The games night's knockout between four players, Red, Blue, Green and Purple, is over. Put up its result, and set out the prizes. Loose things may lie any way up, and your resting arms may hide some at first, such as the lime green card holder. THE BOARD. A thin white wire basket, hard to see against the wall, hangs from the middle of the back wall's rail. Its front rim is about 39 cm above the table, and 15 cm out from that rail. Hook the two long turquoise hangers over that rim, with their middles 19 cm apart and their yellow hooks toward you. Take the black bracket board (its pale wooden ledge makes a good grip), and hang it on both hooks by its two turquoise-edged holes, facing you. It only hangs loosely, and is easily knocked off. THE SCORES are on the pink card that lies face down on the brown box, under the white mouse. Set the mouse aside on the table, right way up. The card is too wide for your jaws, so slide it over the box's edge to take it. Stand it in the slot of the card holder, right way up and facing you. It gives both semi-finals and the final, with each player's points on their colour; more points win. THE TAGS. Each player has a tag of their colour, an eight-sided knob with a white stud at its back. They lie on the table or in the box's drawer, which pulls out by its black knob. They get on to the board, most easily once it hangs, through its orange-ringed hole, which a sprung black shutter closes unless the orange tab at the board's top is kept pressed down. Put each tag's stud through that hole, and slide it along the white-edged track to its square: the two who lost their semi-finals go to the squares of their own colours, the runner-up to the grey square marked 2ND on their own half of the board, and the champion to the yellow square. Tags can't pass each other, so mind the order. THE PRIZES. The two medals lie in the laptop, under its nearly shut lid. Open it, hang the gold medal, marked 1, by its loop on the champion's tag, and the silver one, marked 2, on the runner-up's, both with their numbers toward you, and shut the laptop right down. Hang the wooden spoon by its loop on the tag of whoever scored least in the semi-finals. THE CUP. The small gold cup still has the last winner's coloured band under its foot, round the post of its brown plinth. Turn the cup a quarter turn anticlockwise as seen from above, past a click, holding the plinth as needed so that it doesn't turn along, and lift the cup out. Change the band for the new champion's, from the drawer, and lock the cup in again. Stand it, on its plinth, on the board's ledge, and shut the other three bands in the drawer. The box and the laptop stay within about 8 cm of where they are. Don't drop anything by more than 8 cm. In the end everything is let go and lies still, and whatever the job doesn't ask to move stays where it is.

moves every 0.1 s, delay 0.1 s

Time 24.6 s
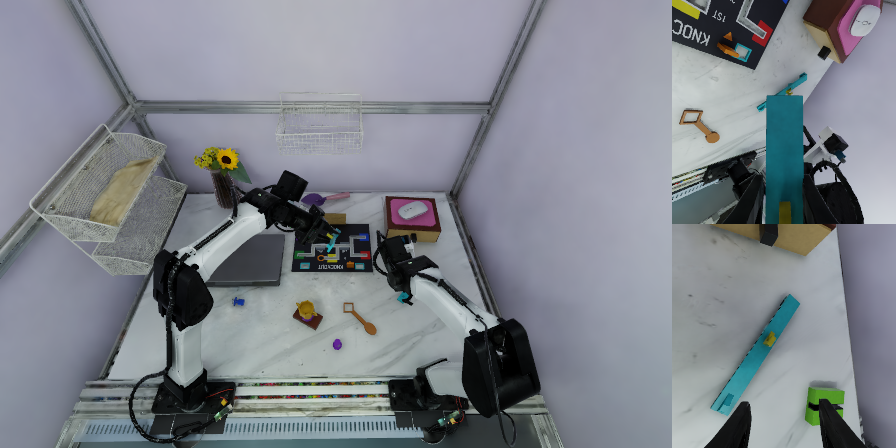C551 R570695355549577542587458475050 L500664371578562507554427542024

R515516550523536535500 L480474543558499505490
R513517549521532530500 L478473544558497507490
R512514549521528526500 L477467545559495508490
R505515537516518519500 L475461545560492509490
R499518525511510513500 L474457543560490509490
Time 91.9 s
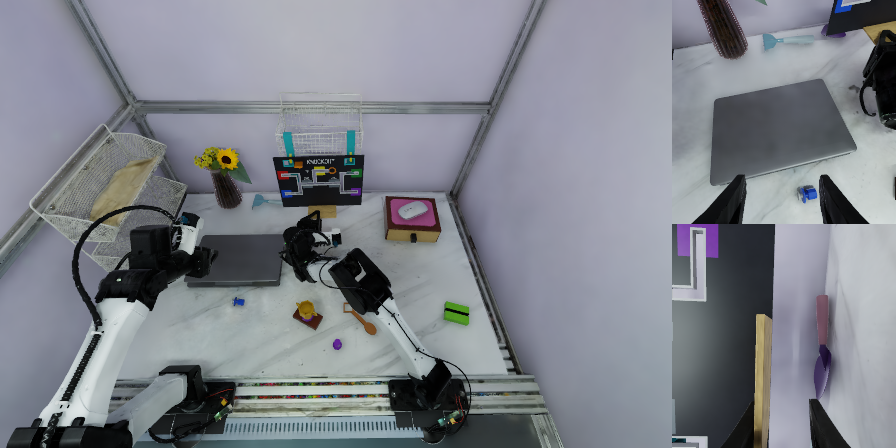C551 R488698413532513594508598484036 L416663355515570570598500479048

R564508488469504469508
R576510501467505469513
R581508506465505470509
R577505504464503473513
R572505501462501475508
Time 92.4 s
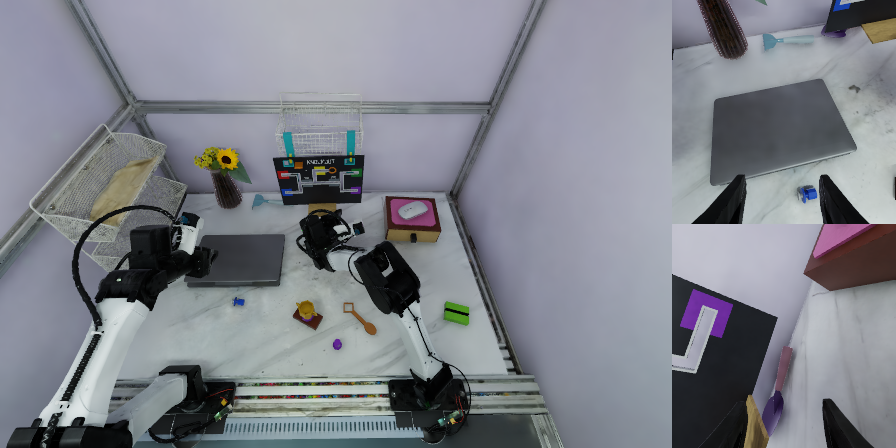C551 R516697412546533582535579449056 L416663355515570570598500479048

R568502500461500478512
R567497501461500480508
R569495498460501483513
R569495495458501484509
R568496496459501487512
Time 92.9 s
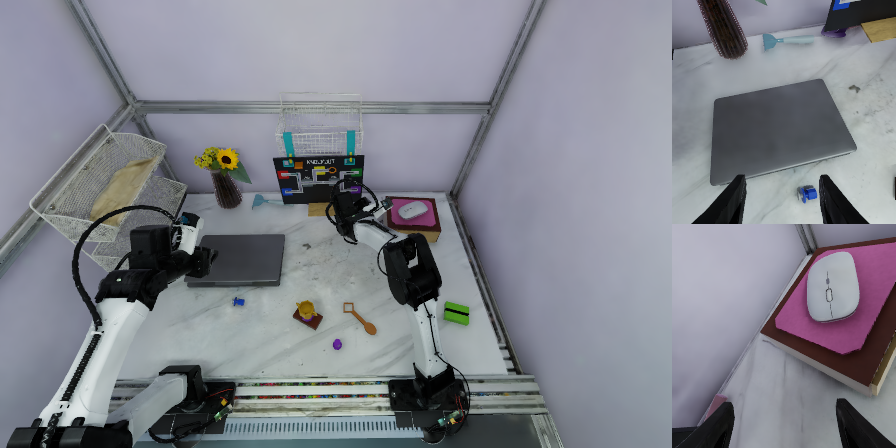C551 R544692416558553562545542421076 L416663355515570570598500479048

R567503497459502489508
R558515502465502492510
R549521506470502494506
R535527504477501496505
R526528504483501498500
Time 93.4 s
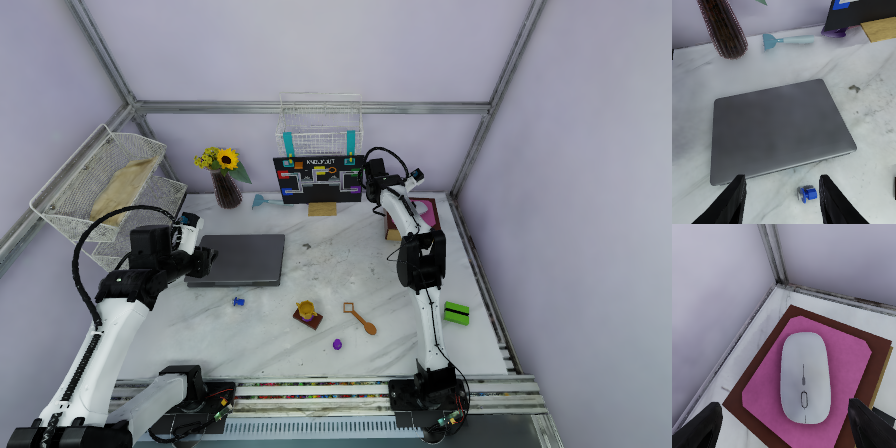C551 R568685423565564542542516411090 L416663355515570570598500479048

R515526497487500498500
R507521496490500498500
R502517494493500499500
R501515496495501499500
R501515497496501499500
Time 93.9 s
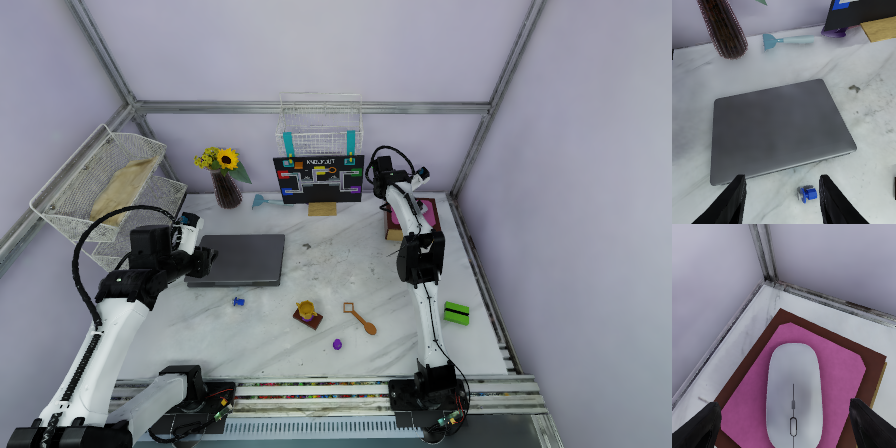C551 R571687423565567537542508410091 L416663355515570570598500479048

R502514498496501499500
R502513499497501499500
R501509499
R500503499
R501499500
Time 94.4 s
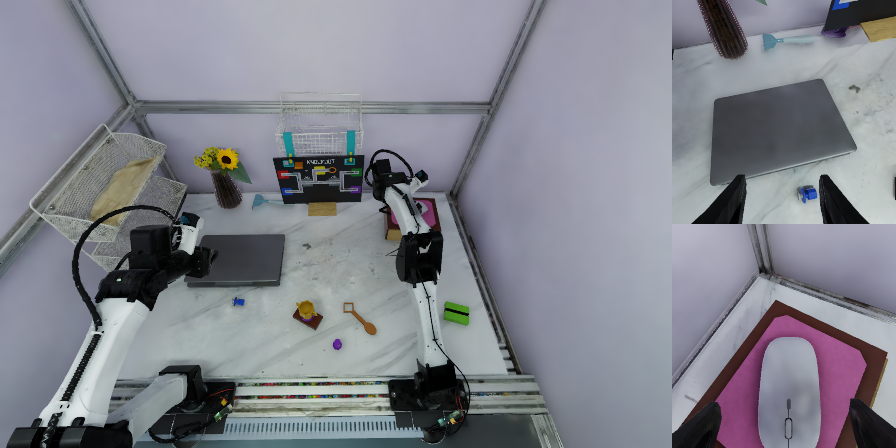C551 R571691422565568534543504410091 L416663355515570570598500479048

R501498500
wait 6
R504508502499499498500
R507516503497498497500
R509521504496497497500
R508518504496496497500
R509515505498497498500
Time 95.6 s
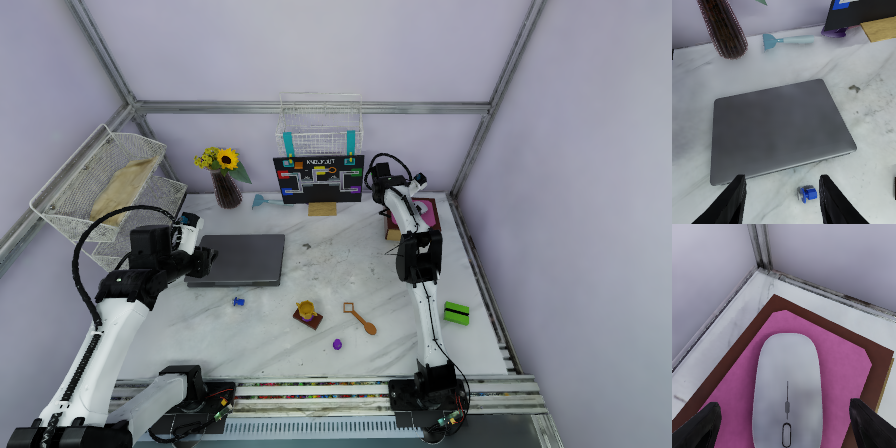C551 R572696422566567533544501410091 L416663355515570570598500479048

R508513505
R506510505
R505508505
R505509505
R505511504
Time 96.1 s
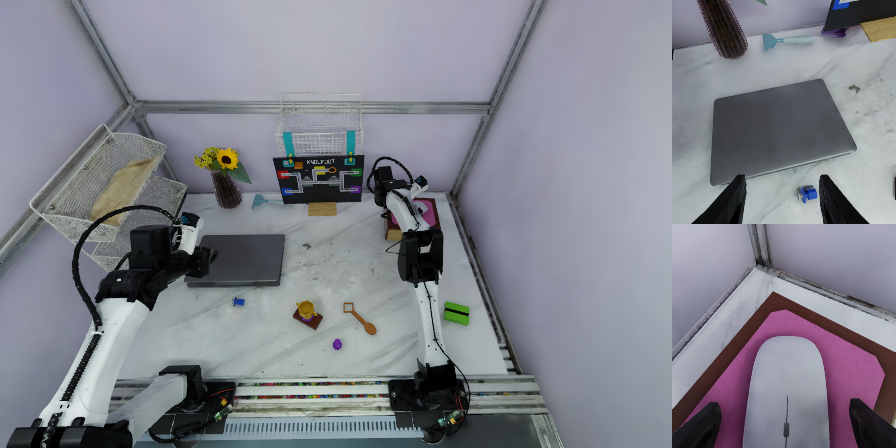C551 R574699424567567533545500410091 L416663355515570570598500479048

R505513503
R504511502
R503510501
R502509501
R502509500
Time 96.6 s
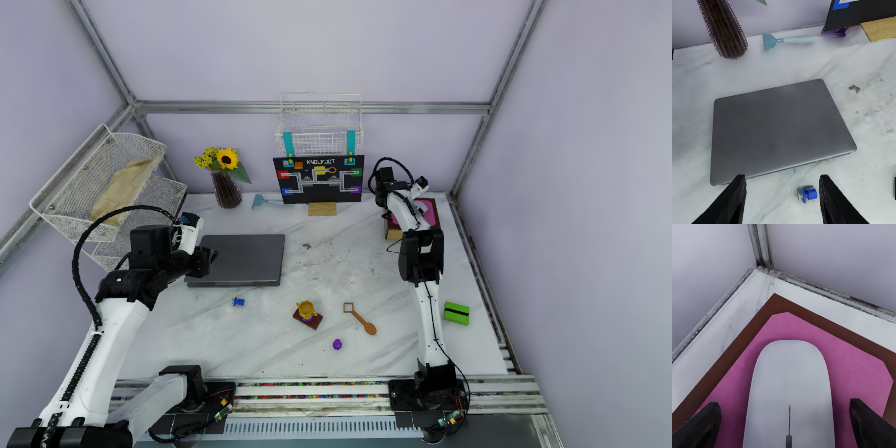C551 R575701424567566534545501410091 L416663355515570570598500479048

R502509500
R502509500
R501507500
R500505500
R499504500
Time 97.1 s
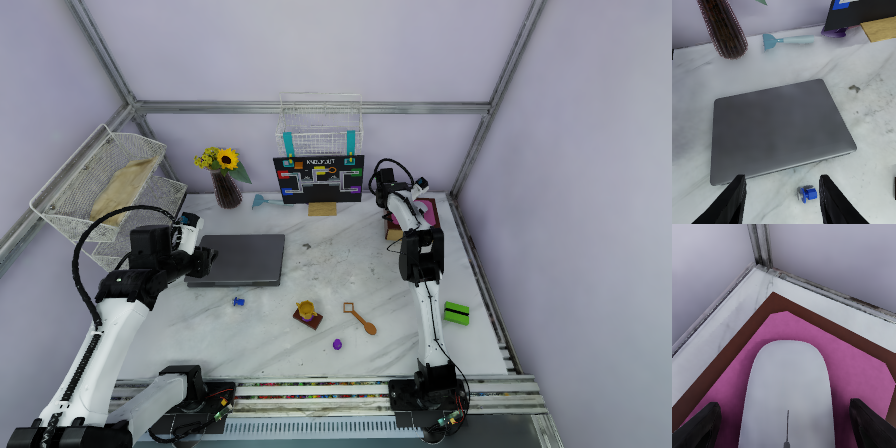C551 R576702424567566534545500411091 L416663355515570570598500479048

R499503500
hold
R499501500500500501460
R499501500500500501460
R499500500500500500460
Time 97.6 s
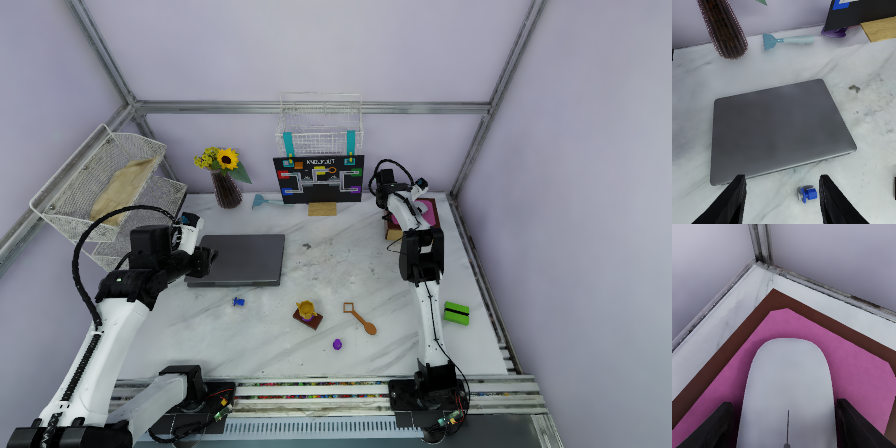C551 R576703424566567534546499411059 L416663355515570570598500479048

R500500500500500500460
R500500500500500500460
R500500500500500500460
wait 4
R498496496
R497492493499501500490
R494486493
R493480493500500500490
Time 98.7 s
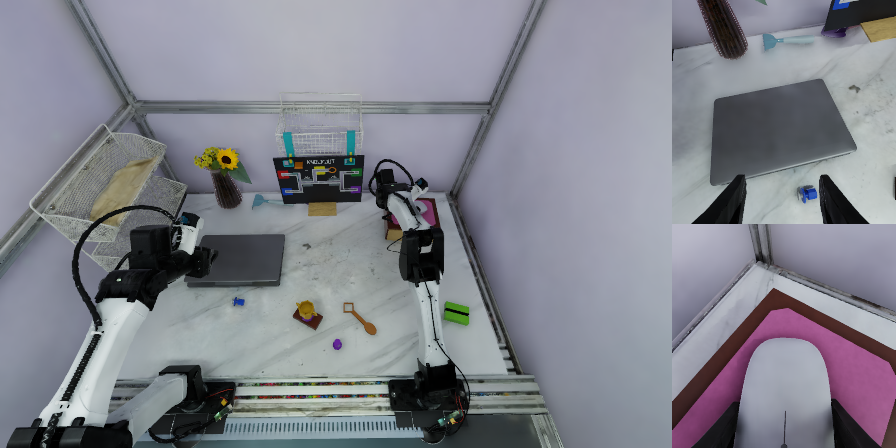C551 R576703424566567533546499411059 L416663355515570570598500479048

R491473494503499501490
R487468496507498501490
R482461486508496501490
R477454476509494501490
R476453468509493501490
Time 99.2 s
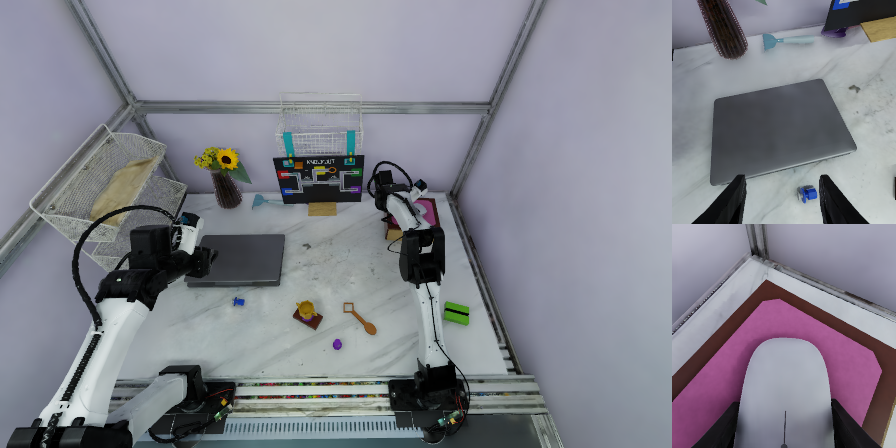C551 R573702418566568532548495412058 L416663355515570570598500479048

R478454467510493502490
R482459467510493502490
R487466476509495501490
R487471475508495501490
R485473472507495501490
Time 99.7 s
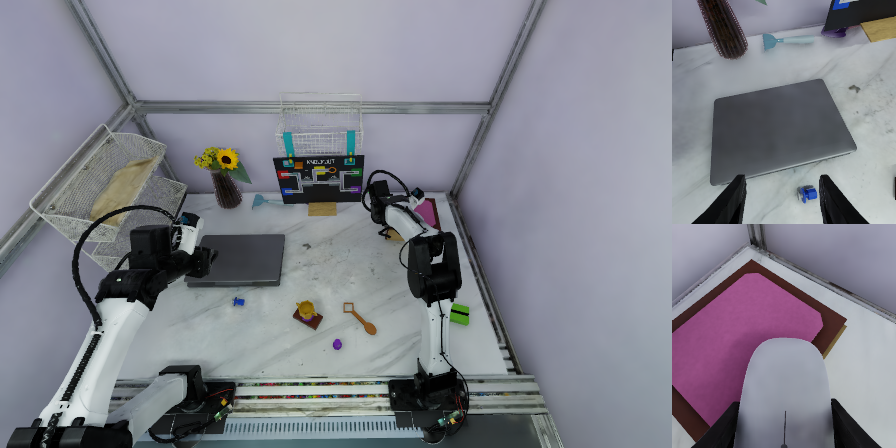C551 R567696403562568538554497416058 L416663355515570570598500479048

R484475463506494501490
R486473472507495501490
R486473473508495501490
R486476471508495501490
R486479462506495501490
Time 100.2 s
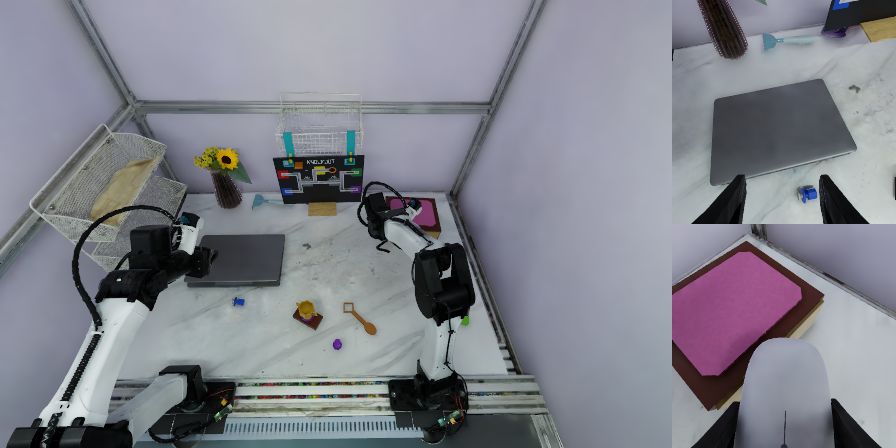C551 R562695389560569541560496420058 L416663355515570570598500479048

R489478471507496501490
R490478472508496502490
R490482469508496502490
R489486461507496502490
R491485472507497502490
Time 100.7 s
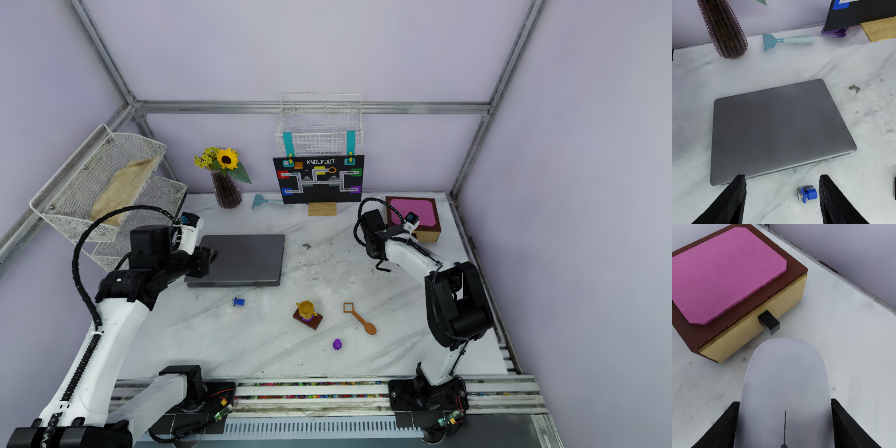C551 R558694376556569545566495425058 L416663355515570570598500479048

R493487473508497502490
R496491469508497502490
R495495460507496501490
R496490473508498501490
R496492477510496503490
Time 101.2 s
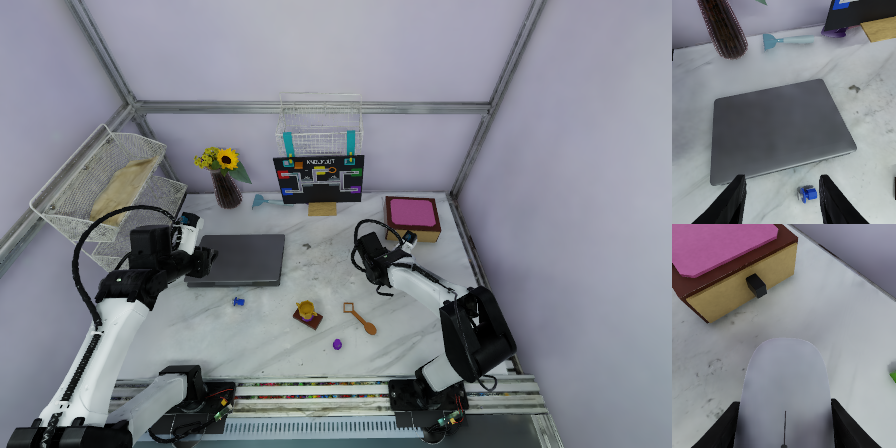C551 R555697360551570551573496432058 L416663355515570570598500479048

R496498474511494503490
R496500473510493503490
R499505479510493502490
R503511486510494503490
R506517486509494502490
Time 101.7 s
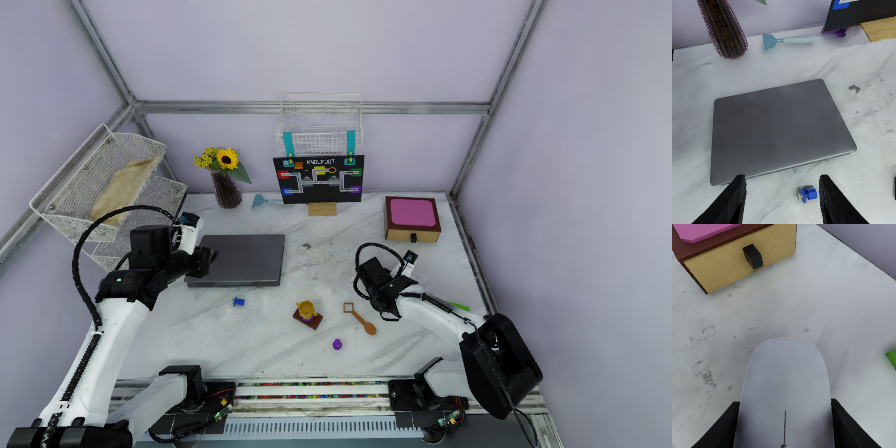C551 R555704349545569558579501438058 L416663355515570570598500479048

R506519489507495501490
R503515496507496502490
R501512500507497503490
R500510503507498503490
R498508504506498502490
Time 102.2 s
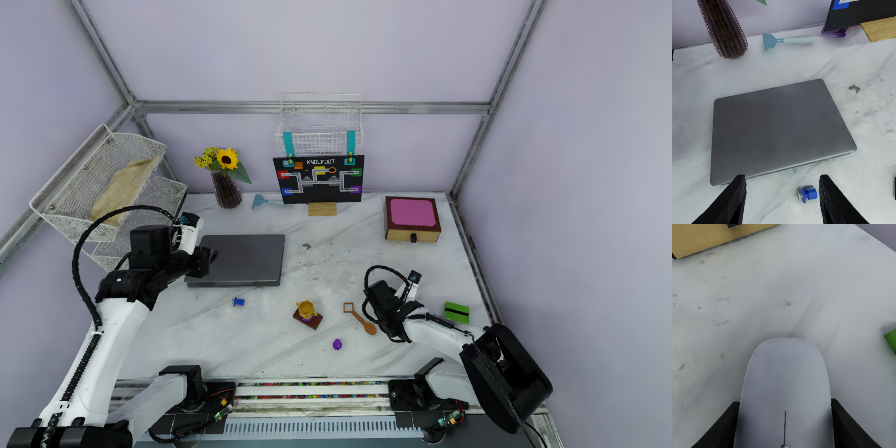C551 R559714343543568559581499442058 L416663355515570570598500479048

R497506506505499502490
R497502506505500502490
R498500505505500502490
R499500503504500501490
R500502501502500500490
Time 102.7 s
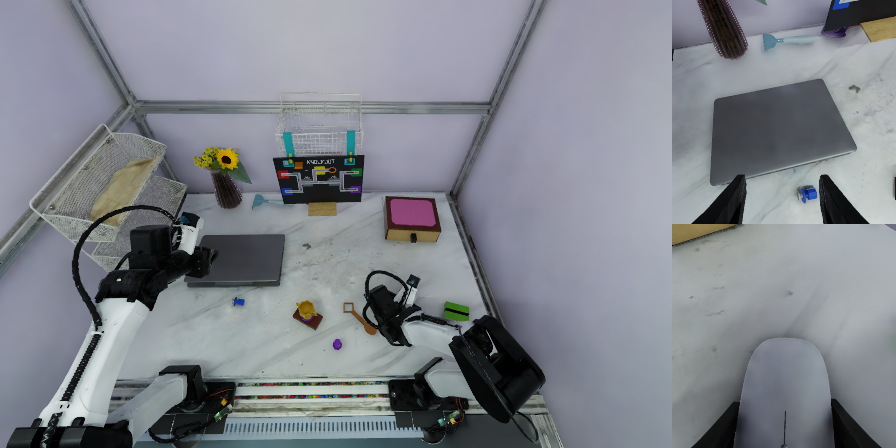C551 R559719343542567560582500443058 L416663355515570570598500479048

R501502500
R501502500502500500490
R501501500
hold
hold
